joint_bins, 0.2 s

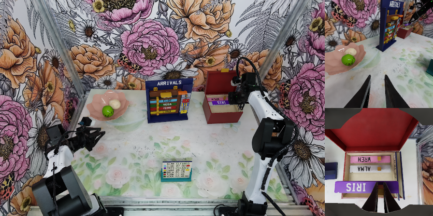R joints -7 123 110 -44 -5 -9, 545 -353 156, 57 2 -82, 6 -100 2, 11. L joints 33 76 42 -20 65 51, 316 328 177, 70 -62 -35, -66 -75 0, 26. Camera -140 58 887, 65 -2 -76, -1 -100 2

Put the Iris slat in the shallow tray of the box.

128 129 120 136 128 128 0 128 128 128 128 128 128 73
